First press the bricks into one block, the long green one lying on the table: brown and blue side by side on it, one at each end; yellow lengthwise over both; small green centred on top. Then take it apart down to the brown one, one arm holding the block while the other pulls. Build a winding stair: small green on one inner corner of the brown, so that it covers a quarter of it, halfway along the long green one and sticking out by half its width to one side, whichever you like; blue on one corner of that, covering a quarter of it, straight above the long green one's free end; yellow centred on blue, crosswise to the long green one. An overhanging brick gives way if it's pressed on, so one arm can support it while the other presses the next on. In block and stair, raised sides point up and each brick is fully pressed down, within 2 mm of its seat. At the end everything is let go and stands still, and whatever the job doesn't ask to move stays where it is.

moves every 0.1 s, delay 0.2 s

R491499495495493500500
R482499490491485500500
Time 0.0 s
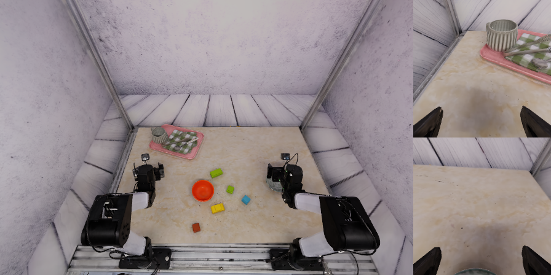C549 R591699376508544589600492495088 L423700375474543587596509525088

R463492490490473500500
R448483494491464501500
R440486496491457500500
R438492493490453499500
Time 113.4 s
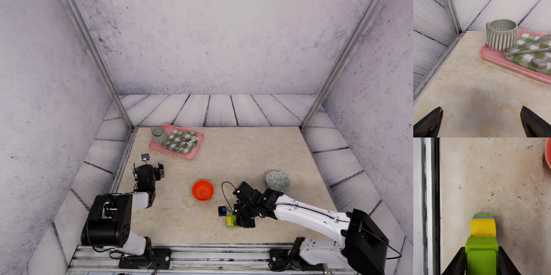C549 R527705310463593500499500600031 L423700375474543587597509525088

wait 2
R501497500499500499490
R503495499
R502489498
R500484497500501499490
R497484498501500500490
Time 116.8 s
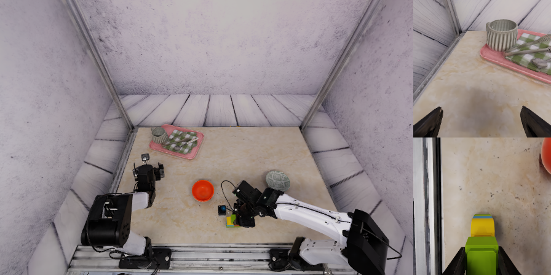C549 R527704310463593500499500600031 L423700375474543587597509525088

R499502500
R499502500
R499503500
R499503500
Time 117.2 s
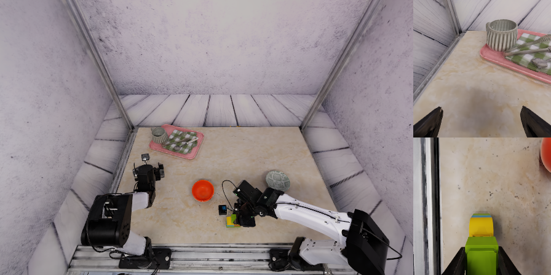C549 R527704310463593500499500600031 L423700375474543587597509525088

R500504500
R500504499500500498490
R502505498
R502506498499500497490
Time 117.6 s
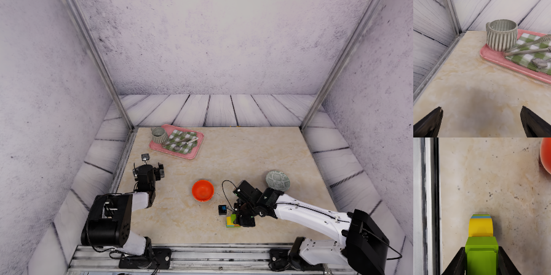C549 R527705310462593500499500600031 L423700375474543587597509525088

R504507499499500497490
R504507499499500496490
R504506498499500497490
R503504498499500497490
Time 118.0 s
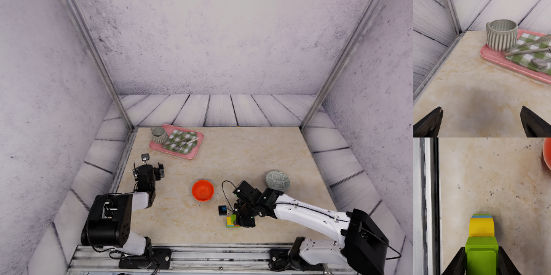C549 R528705310463593499499500600031 L423700375474543587597509525088

R501502500500500498490
R499499501501500500490
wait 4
R499497500
R499494499500500499490
R499494500
R498495501
R497495502
R497496502
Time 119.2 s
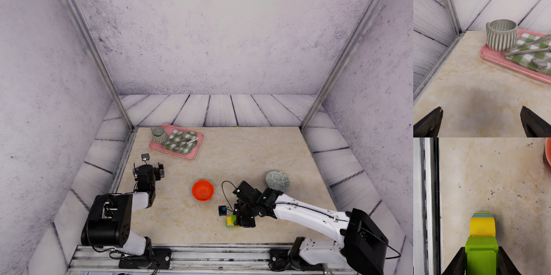C549 R528705310464593499499501600031 L423700375474543587597509525088

R497497502
R497498502
R497498502
R497499502
R498500501
R498501501
R500502500
R501503500500501498490
R502504499
R503504499
R501502500
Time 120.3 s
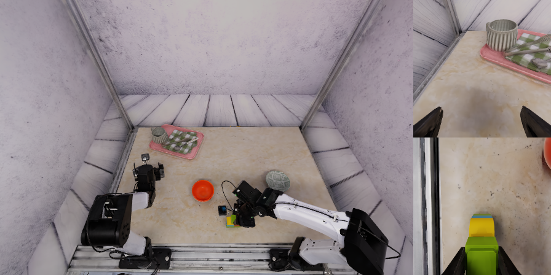C549 R527705310463593499499500600031 L423700375474543587597509525088

R499500501500500499490
hold
hold
hold
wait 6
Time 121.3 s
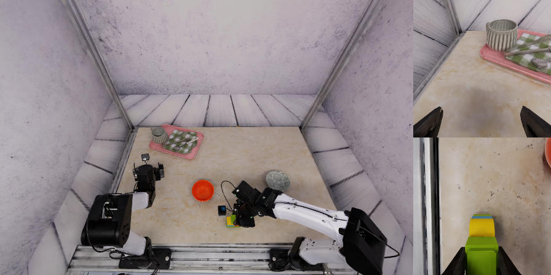C549 R527706310464593499499501600031 L423700375474543587597509525088

hold
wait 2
R509507495498501496490
R518514490496501491490
R534524482493502483490
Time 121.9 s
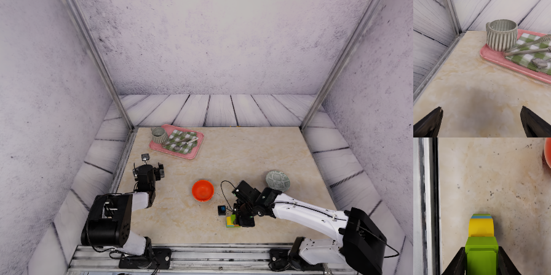C549 R527705310464593499499500600031 L423700375474543587597509525088

R549534474489502476490
R550535472488501473490
R552537470487501470490
R556539468486501473490
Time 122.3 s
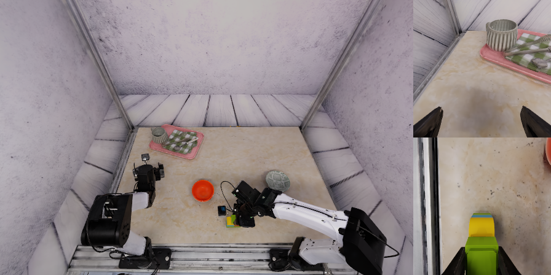C549 R528706310465594499499500600031 L423700375474543587597509525088

R560541465485503478490
R560540467486503476490
R559538467486502472490
R537527478490501480490
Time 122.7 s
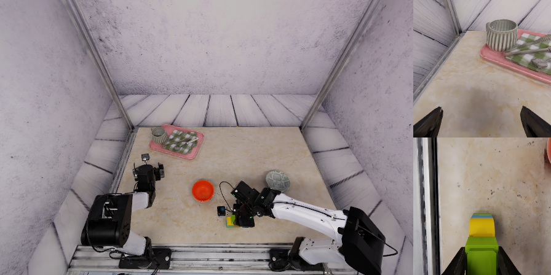C549 R528706310464593500499499600031 L423700375474543587597509525088

R518516488494501491490
R507508495498501497490
R496501501500500503490
R497502501500500503490
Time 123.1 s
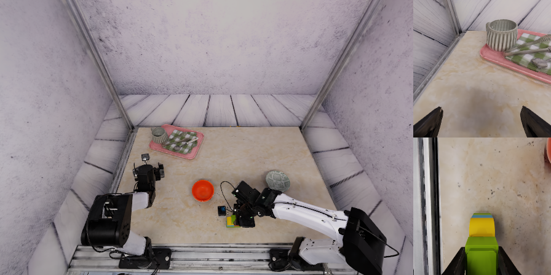C549 R528706310465594499499500600031 L423700375474543587597509525088

R499503500
R500503500
R500503499
R500503499
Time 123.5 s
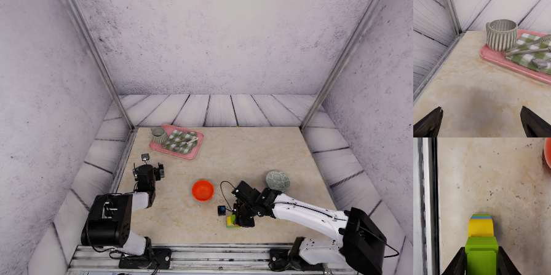C549 R527705310464593500499500600031 L423700375474543587597509525088

R500503499
R501504498
R501504497
R501503497
R502503497
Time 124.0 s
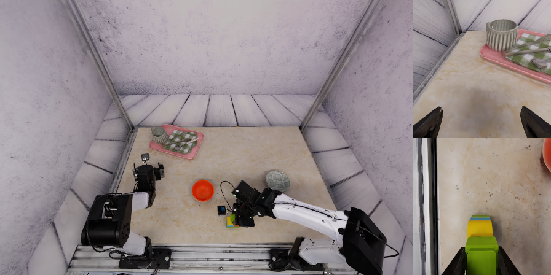C549 R527706310463593500499499600031 L423700375474543587597509525088

R502503497
R503503497
R503503498
R505501496
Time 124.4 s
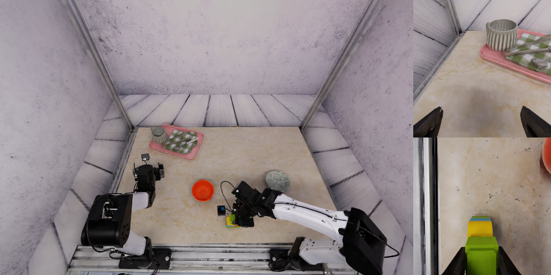C549 R526705310463593500498499600031 L423700375474543587597509525088

R506498495498500497490
R507491497498500497490
R507484500
R505483503499501499490
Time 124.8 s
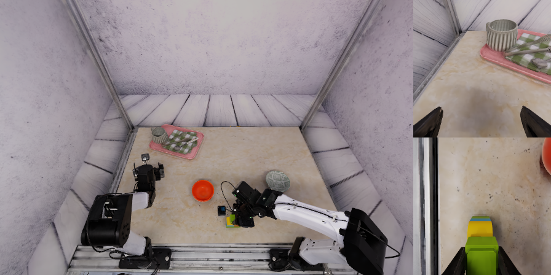C549 R526705310462593500498499600031 L423700375474543587597509525088

R501483508
R496485508503501503490
R492486507504500504490
R491488506504499504490
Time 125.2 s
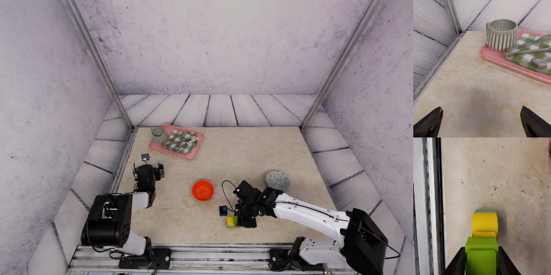C549 R530705309466594497500504600031 L423700375474543587597509525088

R491489506504499504490
R492490506504500504490
R492491506504500503490
R493492505504500503490
R494493504504500503490
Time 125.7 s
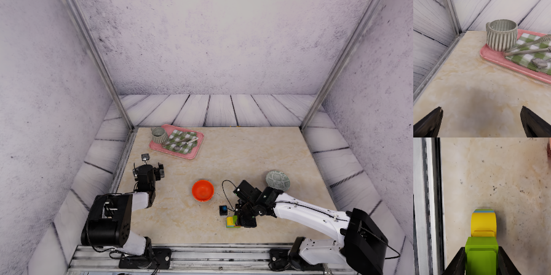C549 R529705309466594497500503600031 L423700375474543587597509525088

R494494504503500502490
R495493505503500502490
R495493505503500502490
R495493505503500502490
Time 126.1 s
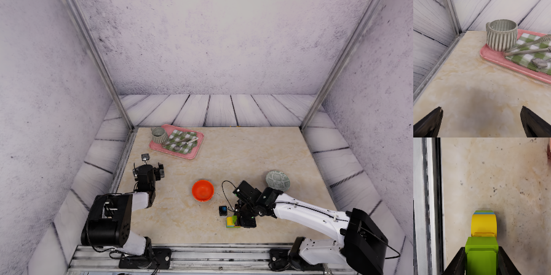C549 R529705309465594497499503600031 L423700375474543587597509525088

R495493505503500502490
R495493505503500502490
R496493505503500502490
R496493504503501502490
R497494504
R497494504
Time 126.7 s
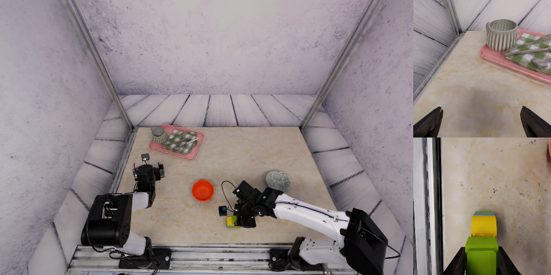C549 R528705309465594498499502600031 L423700375474543587597509525088

R498496503
R499498502
hold
hold
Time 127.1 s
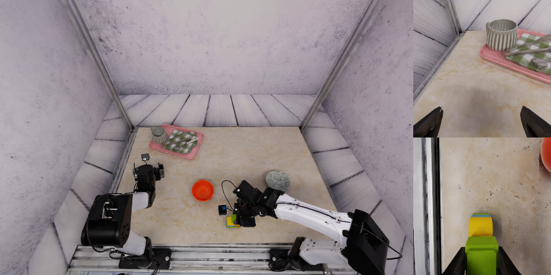C549 R527704310463593500500500600031 L423700375474543587597509525088

hold
R499502499
R499504499
R499504498
R501505498
R502506497
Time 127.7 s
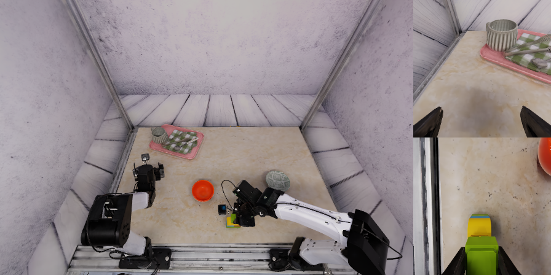C549 R527703310462593501500499600031 L423700375474543587597509525088

R503506497
R503506497
R504507496
R504508496
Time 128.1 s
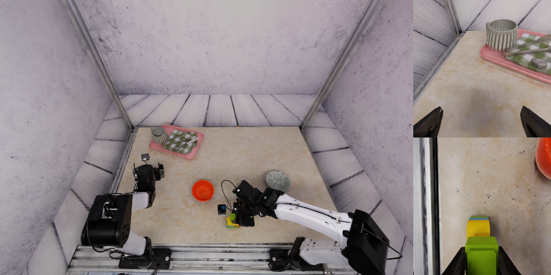C549 R526703311462592501500498600031 L423700375474543587597509525088

R504508496
R504507497498500498490
R503506498
R504506498498500497490
R505507497498500497490
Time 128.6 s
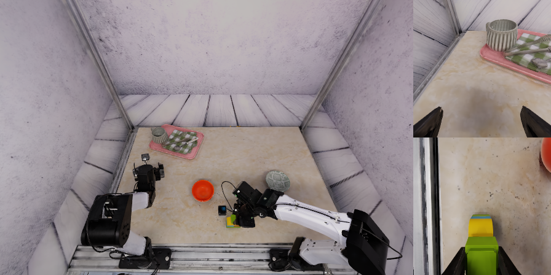C549 R527705310463593501500499600031 L423700375474543587597509525088

R505507497498500497490
R505507497498500497490
R503505498499500498490
R500502499499499499490
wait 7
R508506495498500496490
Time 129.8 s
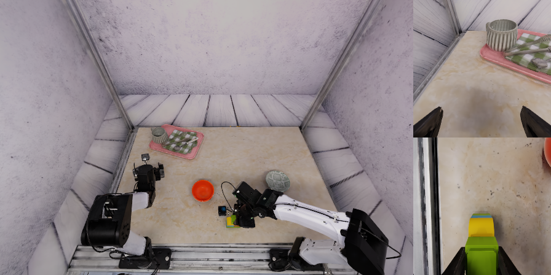C549 R527706310464593500500500600031 L423700375474543587597509525088

R518514490495500491490
R534524482492500483490
R550534474489501475490
R551535472488500471490
R552536470487500469490
R556538468486500473490
R561540465485502478490
R560538467486502477490
R559538467486501472490
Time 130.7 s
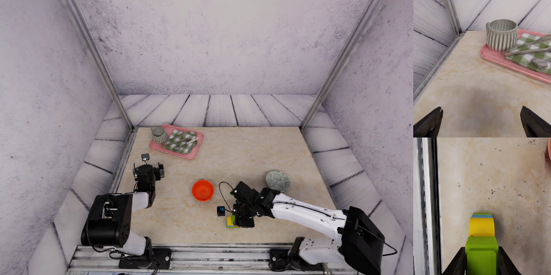C549 R527706310466594500499500600031 L423700375474543587597509525088

R537526478491500480490
R518516488495500490490
R507508495498500497490
R496501501500500502490
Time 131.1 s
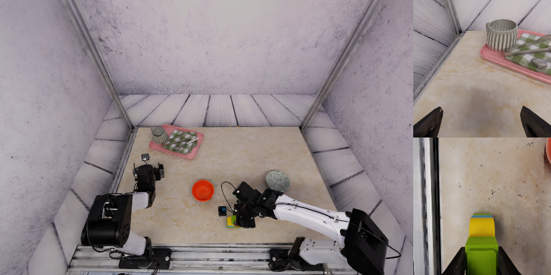C549 R528706309464593499499500600031 L423700375474543587597509525088

R497502501
R499502500
R500502500
R500502500
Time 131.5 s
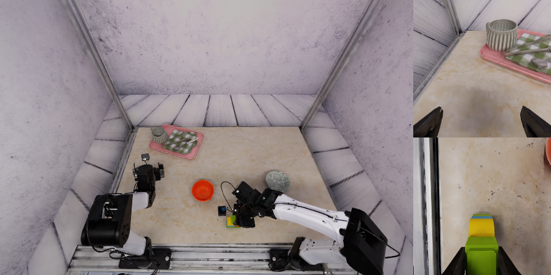C549 R527706310464593499499500600031 L423700375474543587597509525088

R500502500
R500502500
R500502500
R500502500
R500502500
R501502499
R501502499
R502502499
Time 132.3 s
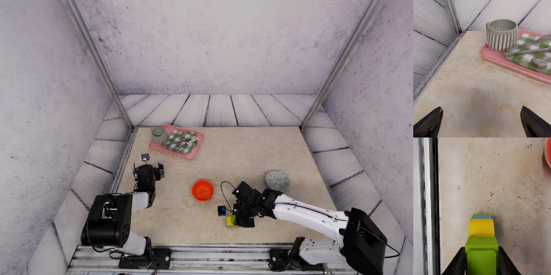C549 R527706310464593500499500600031 L423700375474543587597509525088

R502502499
R512509494497500494490
R522515489495501488490
R541527479491501479490
R560537470487502470490
R562539467486501466490
R561536466486500464490
R564535465485501468490
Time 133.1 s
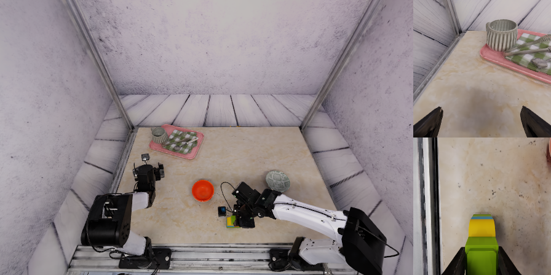C549 R528707309465593499499501600031 L423700375474543587597509525088

R570539462484502472490
R569537463485502471490
R568536463485501467490
R543525475489500477490
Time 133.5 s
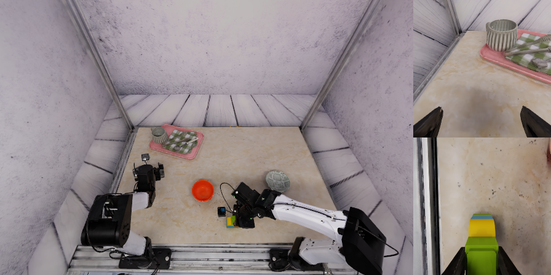C549 R528707309464593500499499600031 L423700375474543587597509525088

R520513488494500488490
R507503496498500496490
R495495502500500502490
R496497502
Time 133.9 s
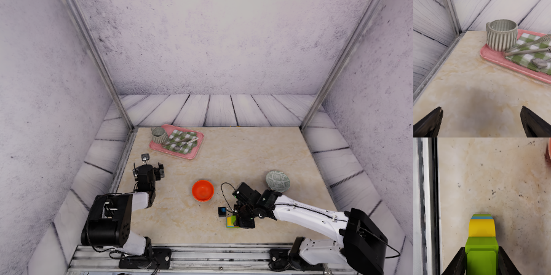C549 R528707309464593500499500600031 L423700375474543587597509525088

R497498502
R498498502
R498498502
R498498502
R498498502
R498498501
R499498501
R499498501
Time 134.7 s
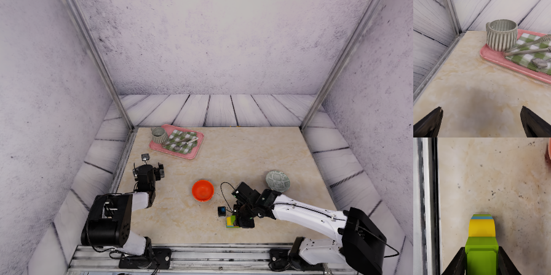C549 R527707310464593499499500600031 L423700375474543587597509525088

R499498501
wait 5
R500498500501500501530
R500498500501500501530
R500499500501500501526
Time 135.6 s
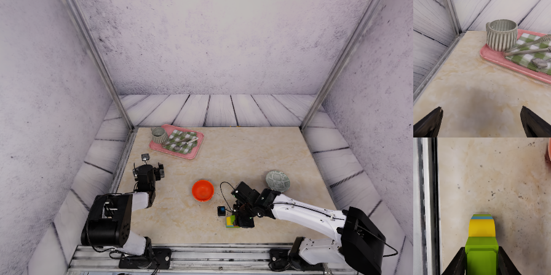C549 R527707310464593499499501600033 L423700375474543587597509525088

hold
hold
hold
hold
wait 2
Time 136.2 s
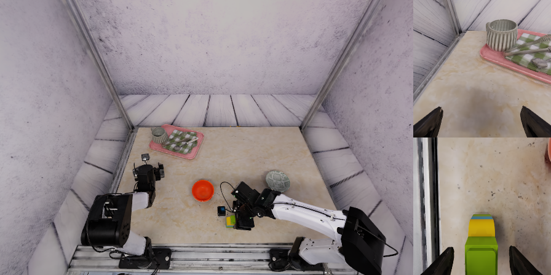C549 R527706310464593499499500600059 L423700375474543587597509525088

hold
hold
hold
hold
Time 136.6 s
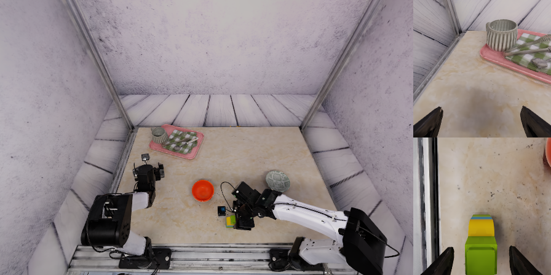C549 R527706310464593500499500600059 L423700375474543587597509525088

hold
R505496498499500498500 L508498496498505500500
R511491496497500496500 L516496491495510499500
R511479495497497499500 L533496480495518499500
R507466495497494502500 L548498471495525498500
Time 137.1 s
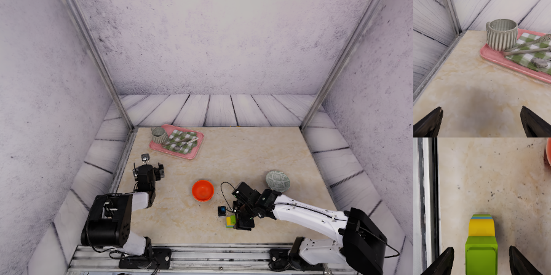C549 R528706309465593499499501600059 L423700375476544587597509523088

R506455499499492520500 L565508458492535499473
R508451500500489536500 L575514451490542499473
R516474500503489546500 L577512448490546499486
R517498497506488549500 L576512446490549499500
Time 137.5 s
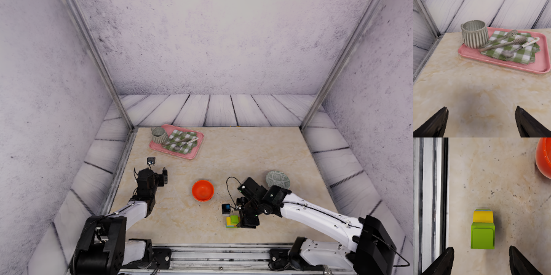C549 R532695311451587500498499600059 L439697365501545589600507495061

R513521498507489546500 L572511446490549500500
R509525504510492545500 L570512444491549500500
R500523508509495537500 L569511444491549501500
R494522510508497528500 L566509445492549501500
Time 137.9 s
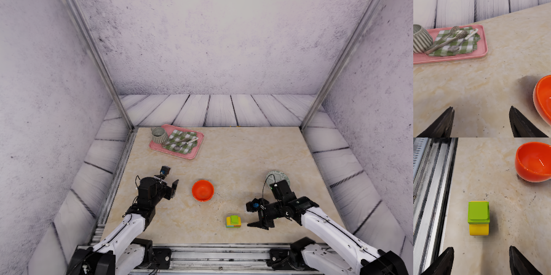C549 R542704311421561501501499600059 L461696351540549578587506451061

R488516507507496518500 L565506446493548502500
R487512507506497510500 L565498450496547501500
R489507502503497506500 L567494452497544501500
R491506496499498504500 L565494453497542501500
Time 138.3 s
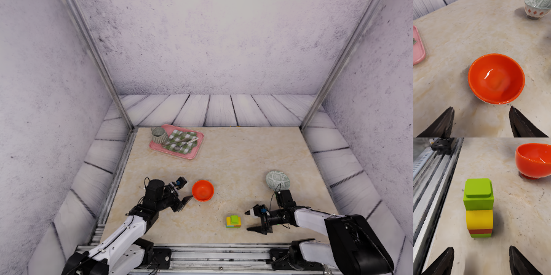C549 R542714311411547501501500600059 L481698336569555547555503416061

R494503495497499504500 L561494457497535501500
R496501496496499503500 L556494461498530501500
R497498499497499503500 L551494467499521500500
R497498498497499503500 L547494472499515499500
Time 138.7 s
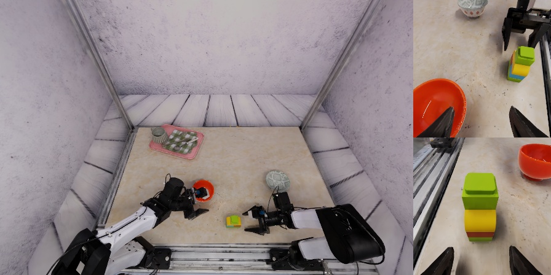C549 R540717310411545501500498600059 L501698322580558515518502402061

R497497498497499503500 L541495479500507498500
R498498497496499503500 L538494486501501497500
R498498497497499502500 L531498491501499497500
R499498498 L526502496501499497500
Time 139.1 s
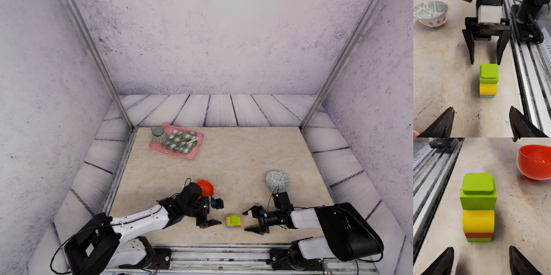C549 R540716310410544500500499600059 L515699311581559501501501400061

L517505500500499498500
L511507501500499499500
L508502501
L505499501
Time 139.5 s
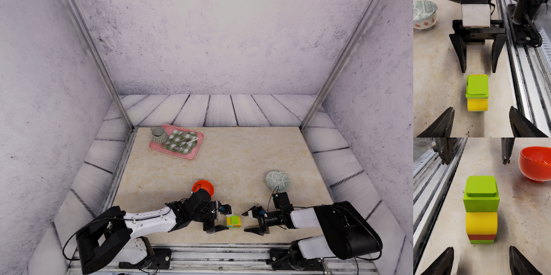C549 R539716310410543499499500600059 L520702309581559501501500400061

L503499501
L503499501
L502499500
L502500500
